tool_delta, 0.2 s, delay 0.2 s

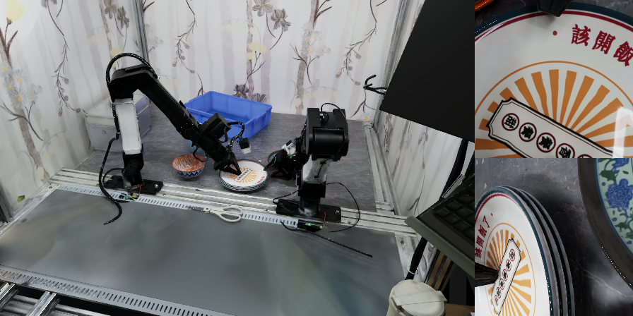R 117 693 1032, -72 60 36, 65 76 3, 37. L 0 699 1039, 67 74 -3, -6 1 -100, 0. Camera 732, 0 52 85, 100 0 0

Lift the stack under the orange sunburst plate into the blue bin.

R496505526500500502494 L489501501499495499501
